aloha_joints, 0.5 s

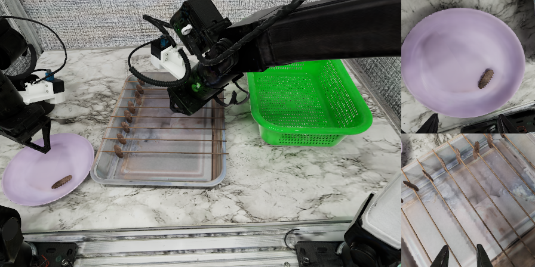R joints 46 93 67 -26 -6 -4, 284 17 138, 35 50 -79, 80 -60 -3, 26. L joints 2 76 58 -74 -1 26, 198 312 115, -2 0 -100, -41 -91 1, 58. Camera -124 -39 500, 66 2 -75, 0 -100 -2
[0.030, 1.318, 1.010, -1.292, -0.013, 0.445, 0.63, 0.810, 1.625, 1.178, -0.458, -0.104, -0.074, 0.28]

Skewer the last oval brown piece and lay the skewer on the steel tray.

[-0.005, 1.288, 0.941, -1.260, -0.015, 0.136, 0.63, 0.657, 1.550, 1.203, -0.580, 0.048, 0.240, 0.29]
